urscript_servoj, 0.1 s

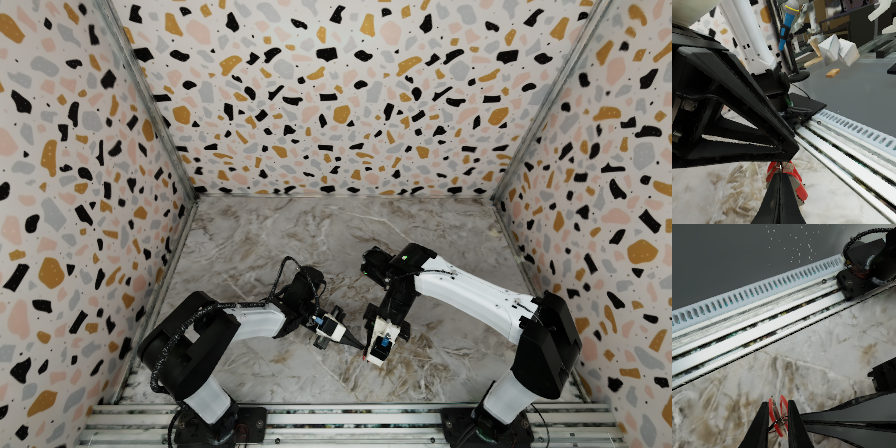R joints 45 96 79 -79 -40 -114, 116 -32 162, -52 38 -77, 43 89 15, 14. L joints -38 94 36 17 81 57, 135 -7 145, -50 -86 -10, -81 51 -30, 2. Camera -121 57 875, 64 -1 -76, 0 -100 2
servoj([0.7921, 1.6780, 1.3740, -1.3864, -0.6954, -1.9885]) # right
rq_move(216) # right
servoj([-0.6623, 1.6409, 0.6344, 0.3046, 1.4102, 0.9983]) # left
rq_move(251) # left

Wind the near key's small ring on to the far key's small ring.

servoj([0.7744, 1.6939, 1.3961, -1.4088, -0.6712, -1.9961]) # right
rq_move(218) # right
servoj([-0.6653, 1.6430, 0.6470, 0.2836, 1.4099, 1.0218]) # left
rq_move(255) # left
